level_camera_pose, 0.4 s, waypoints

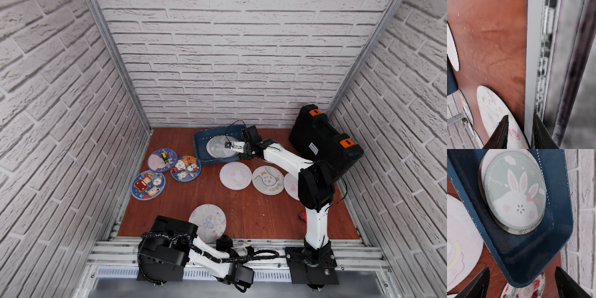R 107 749 607, -22 75 62, 13 -61 78, 70. L 13 870 182, 5 72 70, 1 70 -72, 28. Camera 886, 1 78 63, 100 -1 0
R527687402478575562513439578070 L503717296505572570501570428028

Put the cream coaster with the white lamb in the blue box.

R544687400492576565575462554070 L486721298501573569499569427027
